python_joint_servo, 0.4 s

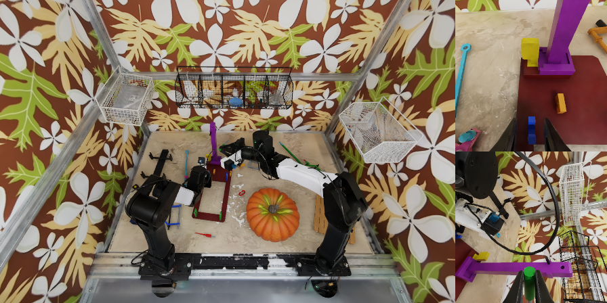R joints 36 106 76 14 -30 -82, 395 85 260, 38 89 -24, 34 10 93, 12. L joints -21 103 34 35 -11 -8, 407 184 47, 82 -11 -56, -13 -99 1, 28. Camera -118 66 881, 63 0 -78, 0 -100 0
right.servo_j([0.632, 1.845, 1.333, 0.250, -0.519, -1.438])
right.gripper.move(0.012)
left.servo_j([-0.361, 1.799, 0.601, 0.609, -0.194, -0.148])
left.gripper.move(0.028)

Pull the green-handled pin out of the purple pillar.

right.servo_j([0.578, 1.739, 1.264, -0.040, -0.362, -1.279])
right.gripper.move(0.000)
left.servo_j([-0.361, 1.800, 0.601, 0.609, -0.194, -0.148])
